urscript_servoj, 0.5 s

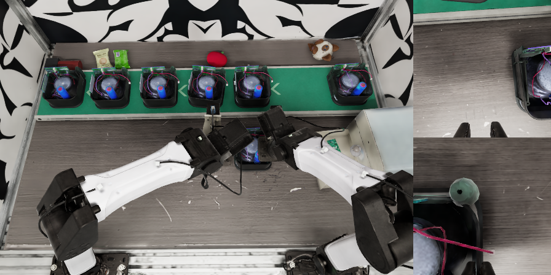R joints 25 92 51 -30 10 23, 313 -193 47, 36 -2 -93, -1 -100 1, 3. L joints -57 109 88 -50 -23 -49, 288 -20 128, 48 -3 -88, -7 -100 0, 16. Camera -17 -20 881, 41 2 -91, -1 -100 -2
servoj([0.4321, 1.5987, 0.8830, -0.5195, 0.1671, 0.4040]) # right
rq_move(246) # right
servoj([-0.9935, 1.9002, 1.5373, -0.8797, -0.3976, -0.8574]) # left
rq_move(206) # left

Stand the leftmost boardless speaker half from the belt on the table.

servoj([0.4257, 1.6061, 0.8754, -0.5001, 0.1564, 0.3917]) # right
rq_move(203) # right
servoj([-1.0493, 1.7809, 1.2684, -0.5498, -0.5364, -0.5442]) # left
rq_move(203) # left
